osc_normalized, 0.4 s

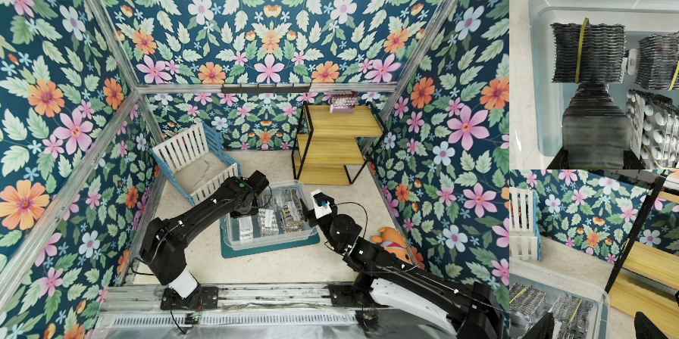R 272 -132 243, 95 29 -12, 31 -92 24, 66. L 269 112 151, 27 3 -96, 17 -99 1, 41. Camera -120 73 885, 63 -1 -77, -1 -100 0

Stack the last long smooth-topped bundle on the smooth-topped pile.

[0.037, -0.048, 0.002, 0.020, -0.002, -0.003, -0.47, -0.001, 0.004, -0.038, 0.000, 0.000, 0.000, 0.35]
